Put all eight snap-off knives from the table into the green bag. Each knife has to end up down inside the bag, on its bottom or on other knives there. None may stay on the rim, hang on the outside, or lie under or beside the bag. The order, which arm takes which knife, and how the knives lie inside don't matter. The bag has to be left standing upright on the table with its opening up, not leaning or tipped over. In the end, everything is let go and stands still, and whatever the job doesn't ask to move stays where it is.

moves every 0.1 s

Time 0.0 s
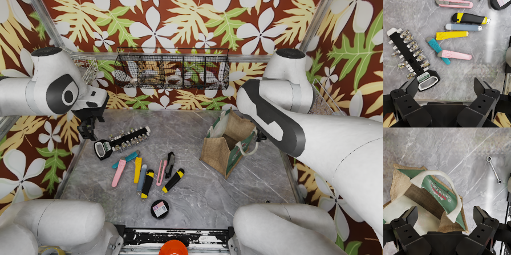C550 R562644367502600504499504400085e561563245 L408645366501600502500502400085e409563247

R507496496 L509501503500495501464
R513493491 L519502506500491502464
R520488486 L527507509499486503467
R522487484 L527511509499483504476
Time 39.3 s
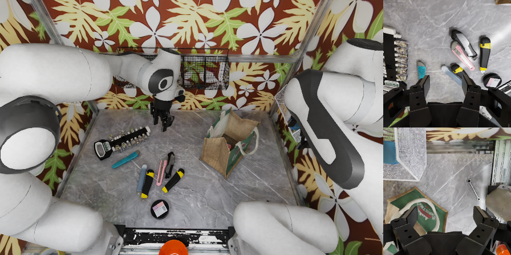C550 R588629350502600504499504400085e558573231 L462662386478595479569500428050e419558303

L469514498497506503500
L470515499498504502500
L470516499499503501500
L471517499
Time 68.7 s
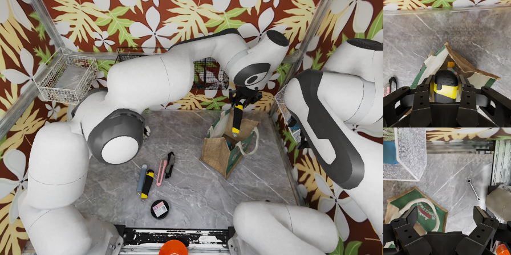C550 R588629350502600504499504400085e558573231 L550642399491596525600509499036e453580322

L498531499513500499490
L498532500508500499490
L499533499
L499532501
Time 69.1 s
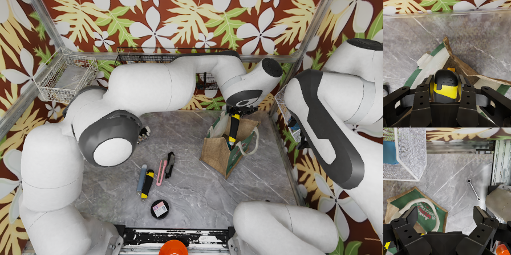C550 R588629350502600504499504400085e558573231 L549655399491594533600509500036e451577320

L501532501
L500533499
L500532499
L500532500
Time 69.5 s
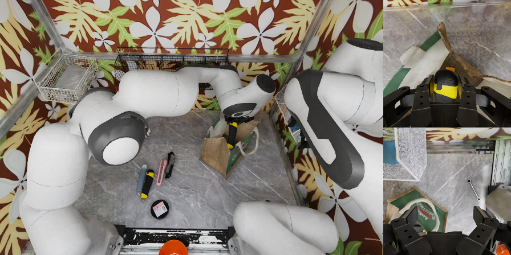C550 R588629350502600504499504400085e558573231 L549669399491594533600509500036e453580322

L500532500
L501532500
L500531500
L500518500
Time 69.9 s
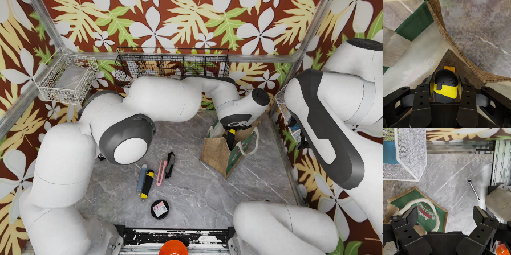C550 R588629350502600504499504400085e558573231 L549682399491594533600509500036e456584324

L500512499
L500510499
L500514499
L500515500
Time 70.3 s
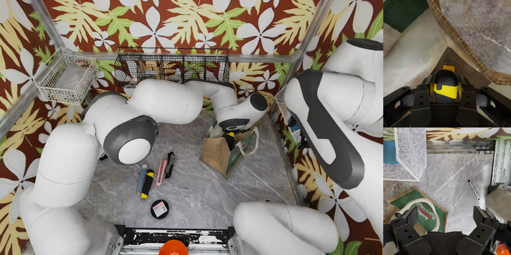C550 R588629350502600504499504400085e558573231 L549687399491594533600509500036e457585325

L500511500
L500510499
L500510499
L500509500
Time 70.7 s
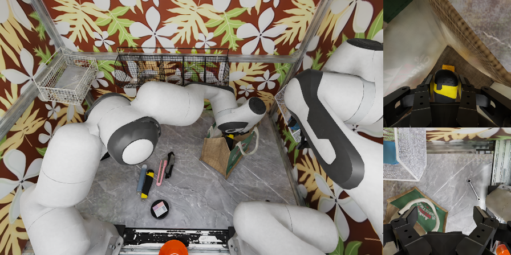C550 R588629350502600504499504400085e558573231 L549691399491594533600509500036e458587325

L500507500
L501506499
L501507499
L500508500
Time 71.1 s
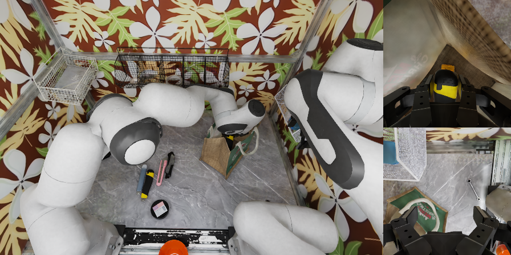C550 R588629350502600504499504400085e558573231 L549694399491594533600509500036e459588326

L500505500
L500501500500500500514
L500498499500500500511
L500499499500499500511
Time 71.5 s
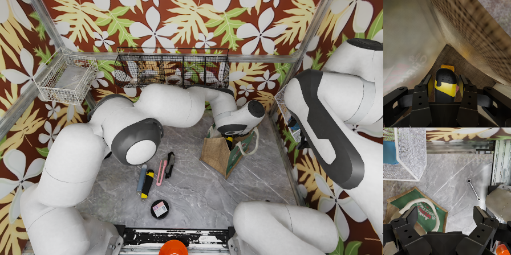C550 R588629350502600504499504400085e558573231 L550695399491594534600509500044e459588326

L499500499500499500506
hold
hold
hold
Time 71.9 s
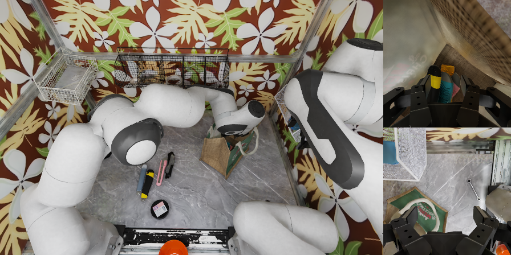C550 R588629350502600504499504400085e558573231 L549695399491594533600509501047e459588326

hold
hold
L500489500
L500478500
L500460500
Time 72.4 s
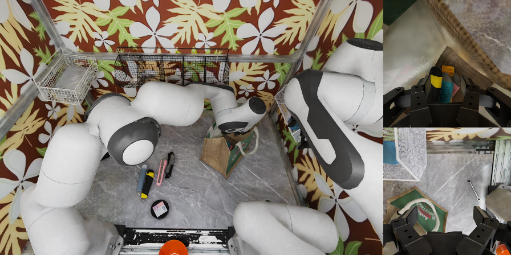C550 R588629350502600504499504400085e558573231 L549688399491594534600509501047e457586324

L500451499
L500451499
L499457499
L499456499
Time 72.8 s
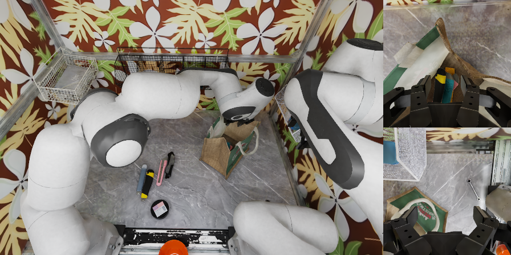C550 R588629350502600504499504400085e558573231 L549668399491594534600509501047e453579320

L498448499
L492443497
L487446496498501500500
L477462493496501499500
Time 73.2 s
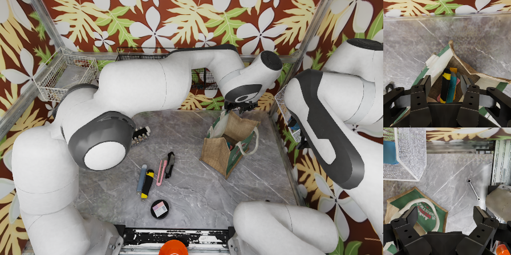C550 R588629350502600504499504400085e558573231 L546645397492594533600508500047e448572315

L470472492495500499500
L466487490496500500500
L468493489496501500500
L469500488496501499489
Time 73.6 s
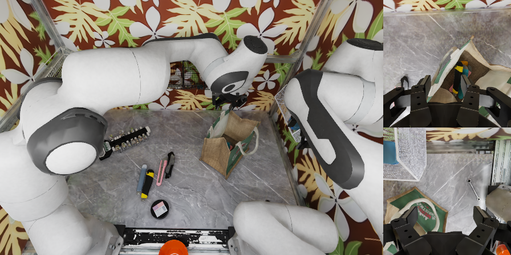C550 R588629350502600504499504400085e558573231 L532639394492596527600508500046e438565309

L468501490496501499489
L467504490495501499492
L468506489495501499500
L468508491495501499500
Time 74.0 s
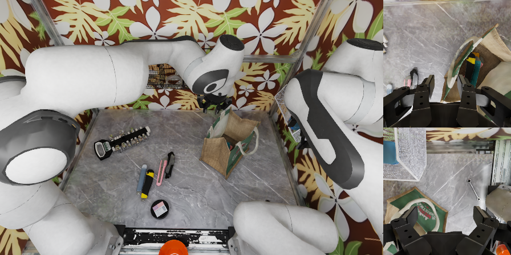C550 R588629350502600504499504400085e558573231 L518640389493598520600507499036e430560303

L469509490495500499500
L470509490495500499500
L469510490495501499500
L469511490495501499500
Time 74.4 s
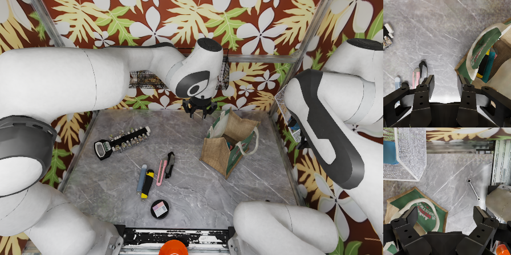C550 R588629350502600504499504400085e558573231 L504644385494599512600506498037e423557297

L470512491495501499500
L471513491495501499500
L471514491494501499500
L471514491494500499500
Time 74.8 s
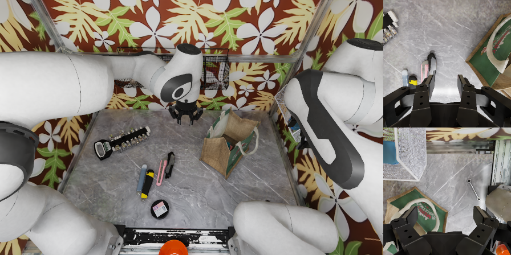C550 R588629350502600504499504400085e558573231 L491650381495600504600505497037e418556292

L471514491495500499500
L471515491495501499500
L472516490495501498500
L473517492494500498500
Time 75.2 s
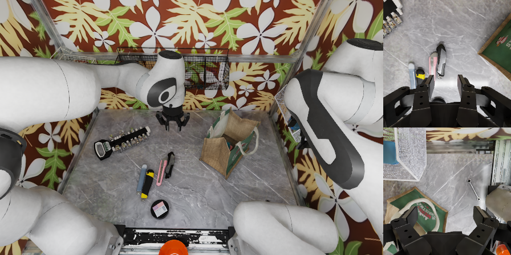C550 R588629350502600504499504400085e558573231 L479657378496600496600504497037e415555288

L473517492495500499500
L473517492495501500500
L473518491495501499500
L474519492495501499500
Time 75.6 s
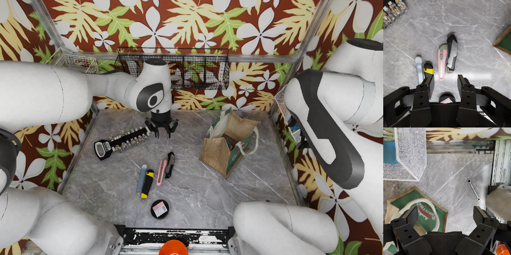C550 R588629350502600504499504400085e558573231 L467664374497599487600503496037e412555287

L474520493495500499500
L476520493496500499500
L476521493496501499500
L475523493496501499500
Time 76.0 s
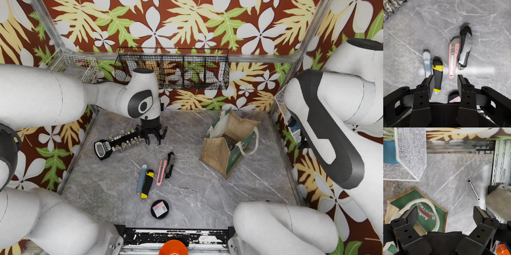C550 R588629350502600504499504400085e558573231 L456673370498598480600501496037e411555288

L476523494496500499500
L478525495496500499500
L479525495496500500500
L481527495496500500500
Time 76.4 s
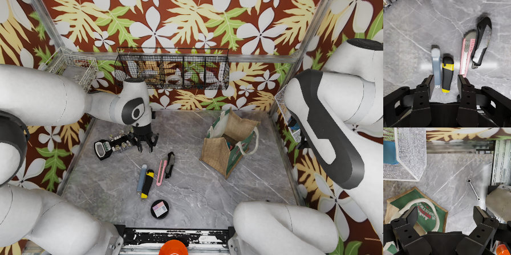C550 R588629350502600504499504400085e558573231 L447683367498597474600501497037e412555291

L481527496497501499500
L489517498
L493512499
L495512499499500500500
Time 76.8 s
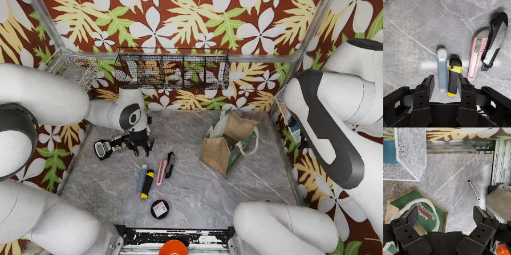C550 R588629350502600504499504400085e558573231 L442691366499596472600500496037e412555295

L493516498
L494515500
L497510501
L497510500
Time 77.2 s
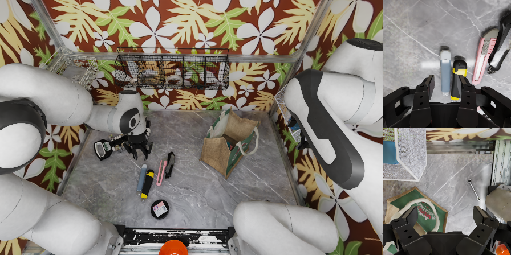C550 R588629350502600504499504400085e558573231 L439696365499596471600500497037e413556298

L497511501
L498510501
L499507501
L499507500
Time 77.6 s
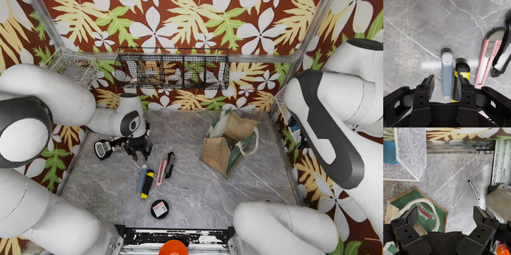C550 R588629350502600504499504400085e558573231 L439699365499596471600500497037e414557301

L499508501
L500509501
L500506501
L500502501
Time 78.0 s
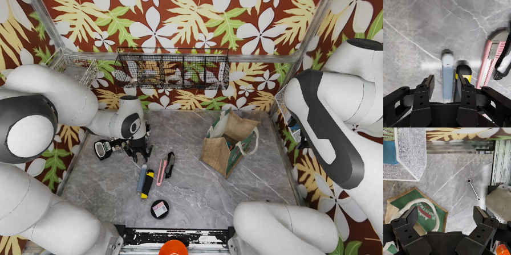C550 R588629350502600504499504400085e558573231 L438702365499596471600500497037e415557303

hold
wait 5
L501509501
L501517501
L500521501
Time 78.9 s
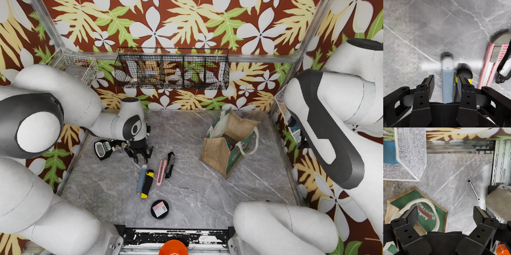C550 R588629350502600504499504400085e558573231 L438706365499596471600500496037e416558307

L500517501499501500500
L500512501
L501511501
L501512501
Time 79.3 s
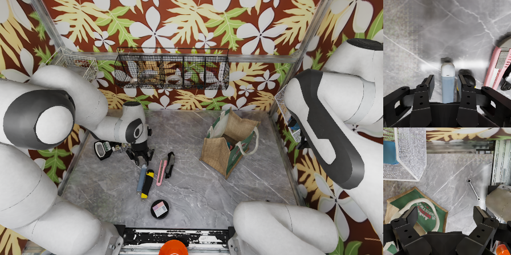C550 R588629350502600504499504400085e558573231 L438712365499595470600500496037e419560312

L500511500
L500507501
L500506501
L500506501
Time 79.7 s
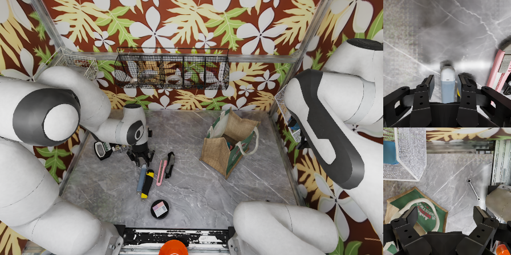C550 R588629350502600504499504400085e558573231 L438714365499595470600500496037e420562314

L500508500
L500508500
L501507501
L500508501
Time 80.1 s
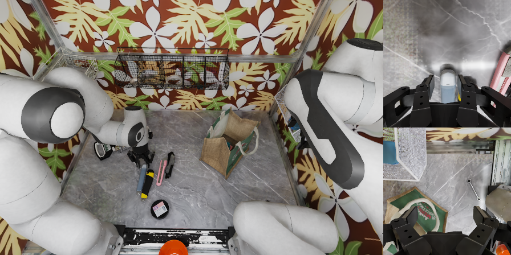C550 R588629350502600504499504400085e558573231 L438717365499595470600500496037e420563317

L500505501
L500502500
hold
hold
hold
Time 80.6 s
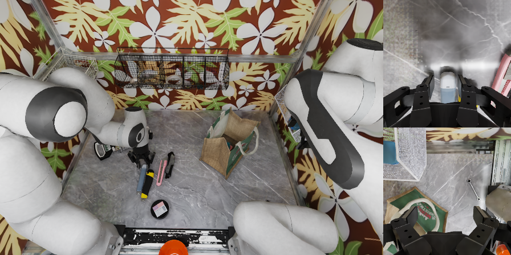C550 R588629350502600504499504400085e558573231 L438718365499595470600500495037e421563318

L500500500500500500463
L500500500500500500463
L500500500500500500466
L500500500500500500475
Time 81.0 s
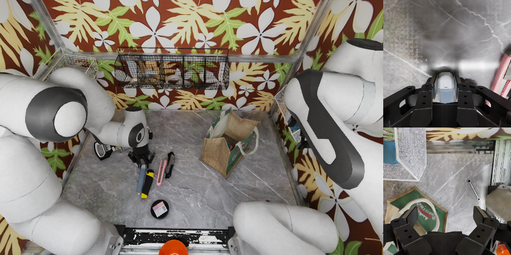C550 R588629350502600504499504400085e558573231 L438718365499595470600500496026e421563317

L500500500500500500475
L500500500500500500475
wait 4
L500489500
L501479500
L506460501501500501490
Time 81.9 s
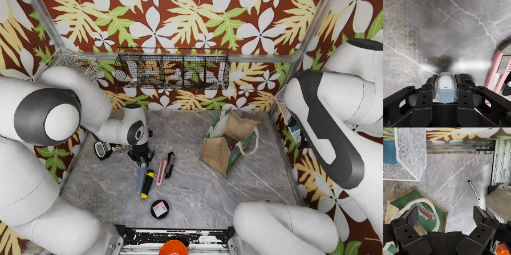C550 R588629350502600504499504400085e558573231 L439712366499596471600499496026e419561312

L510451502
L521448504502501501490
L527451507503502500490
L533455509504502500490
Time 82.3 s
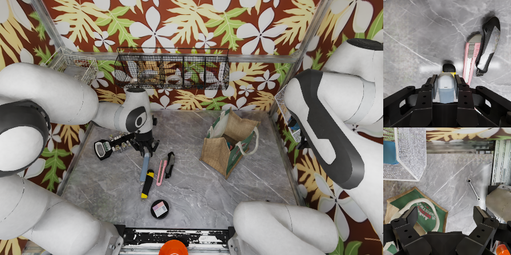C550 R588629350502600504499504400085e558573231 L449691368499597475600499494026e415556298

L534456509505502501490
L536458510505502501490
L537460510505502501490
L539463511505502500490
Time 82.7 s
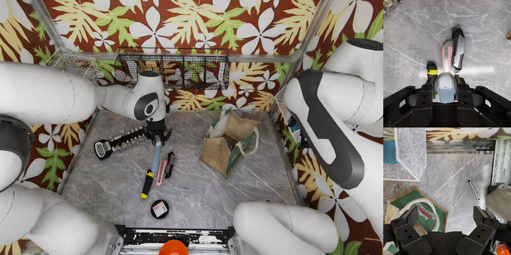C550 R588629350502600504499504400085e558573231 L465673373499599483600500490026e414555291

L540463511506503500490
L542465511506503500490
L542466512506502501490
L538473512505502501490
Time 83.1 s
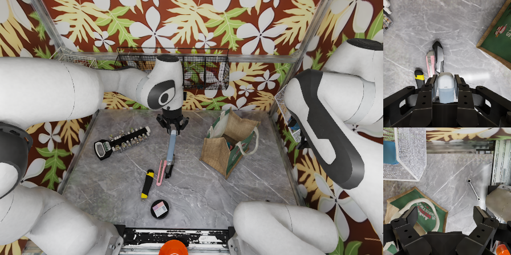C550 R588629350502600504499504400085e558573231 L483659377499600493599500486026e416555291

L534479511504502501490
L529483510503501500490
L528482510504501500490
L529483509504502500490
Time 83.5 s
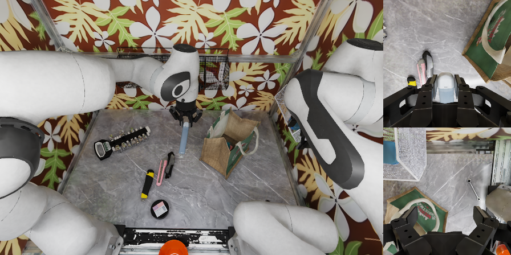C550 R588629350502600504499504400085e558573231 L496651381499600499599500483026e420556294

L530485508504502500490
L530486509503501500490
L530486510503501501490
L530487510503501501490
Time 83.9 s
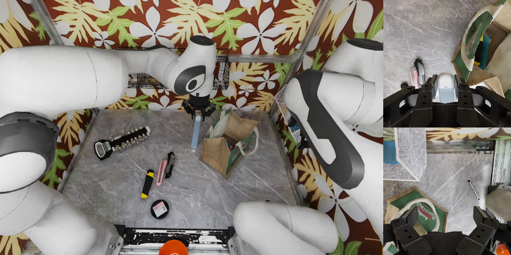C550 R588629350502600504499504400085e558573231 L509644385500600504598501481026e424558299

L532488510503501500490
L531489510503501500490
L531489510503501500490
L532490510503501501490
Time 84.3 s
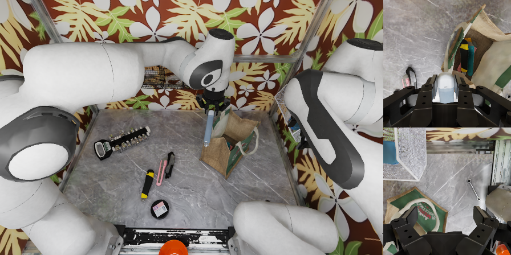C550 R588629350502600504499504400085e558573231 L522640388501600509598501479026e430561305

L533491510503501501490
L533493511503501500490
L533494510503501500490
L530495510
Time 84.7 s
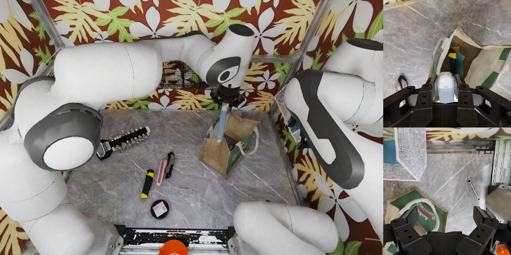C550 R588629350502600504499504400085e558573231 L536637392502599513597501477026e438566312

L527496509502500501490
L517498506
L510499503
L509498503501500500490
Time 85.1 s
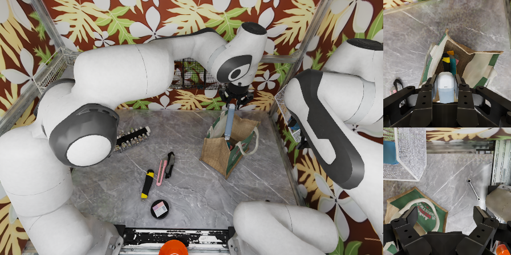C550 R588629350502600504499504400085e558573231 L543636394502599514597501476026e443570316

L511498505
L512500504
L511500503
L509500503
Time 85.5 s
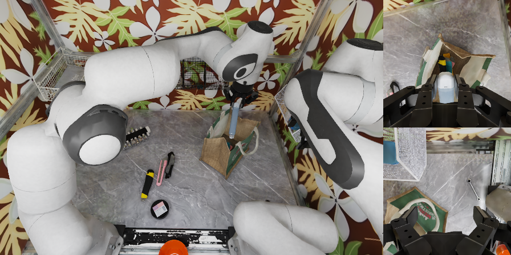C550 R588629350502600504499504400085e558573231 L547636395502599514597501476026e446573318

L507500503
L507500503
L507500503
L507500502
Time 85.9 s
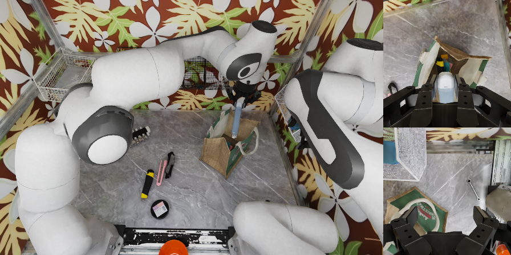C550 R588629350502600504499504400085e558573231 L550636396502599514597501476026e448575319

L505500502
L503500501
hold
hold
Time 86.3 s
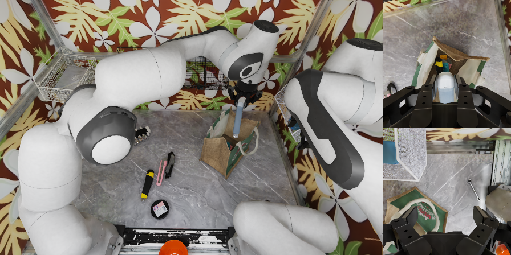C550 R588629350502600504499504400085e558573231 L551636396502599514597501476026e450576320

hold
L499509501502500501490
L500519502
L500530501502499499490
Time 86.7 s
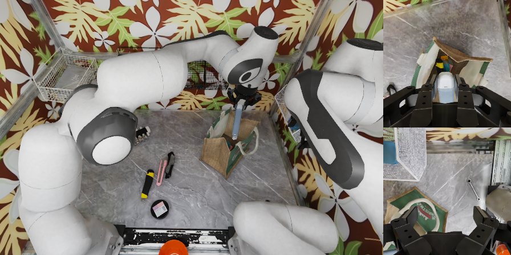C550 R588629350502600504499504400085e558573231 L551641396502599516597502476026e450576320

L499532501
L498533500
L499532500
L500532501
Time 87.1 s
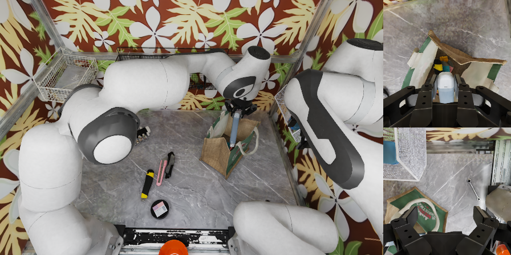C550 R588629350502600504499504400085e558573231 L550655396502599517597502477026e450576320

L500533501
L500532501
L500532501
L500532501
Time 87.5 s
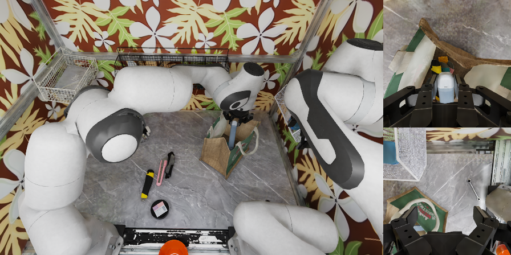C550 R588629350502600504499504400085e558573231 L550669397502599516597502477026e451579322

L500533500
L501532500
L501532500
L500518501
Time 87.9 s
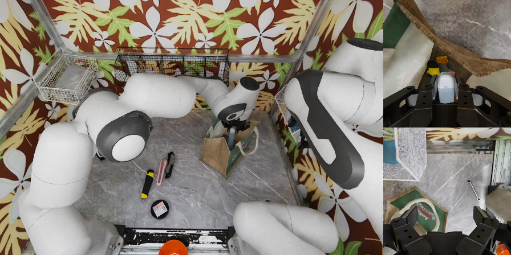C550 R588629350502600504499504400085e558573231 L550682396502599516597502477026e454582325

L500513501
L500512501
L500517500
L500516500
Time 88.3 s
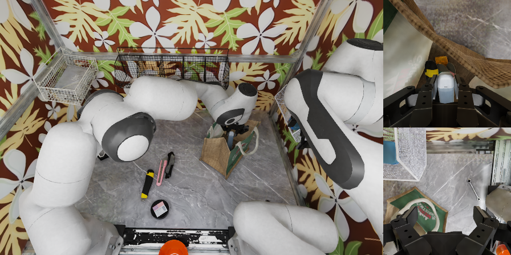C550 R588629350502600504499504400085e558573231 L550688397502599516597502477026e455584326

L500510501
L500509500
L501511500
L500510500
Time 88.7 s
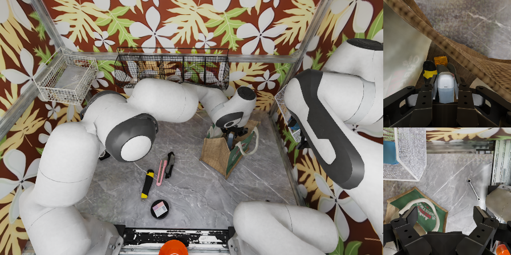C550 R588629350502600504499504400085e558573231 L550692397502599517597502477026e456586326

L500506501
L500506500
L500508500
L500509500
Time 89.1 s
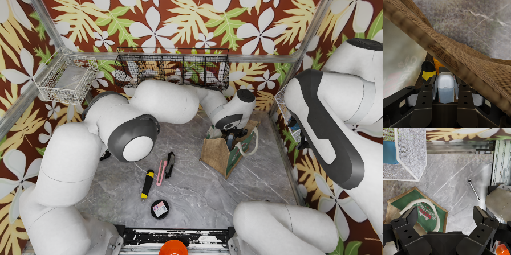C550 R588629350502600504499504400085e558573231 L550695397502599517597502477026e457587327

L500505501
L500500501501500500514
L501498500501500500511
L500499500501500500511
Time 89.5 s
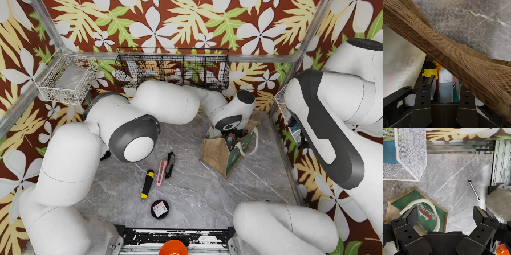C550 R588629350502600504499504400085e558573231 L551695397502598517597502477034e457587327

L500500500501500500505
hold
hold
hold
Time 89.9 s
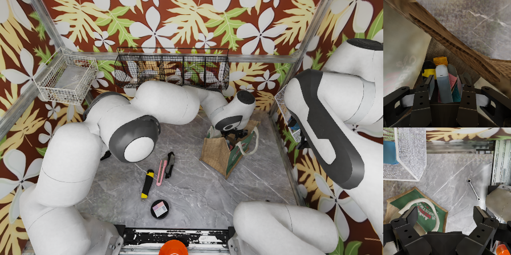C550 R588629350502600504499504400085e558573231 L551695397502598518597502477037e457587327

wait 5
L500489500
L500479500
L499460499
L500451498
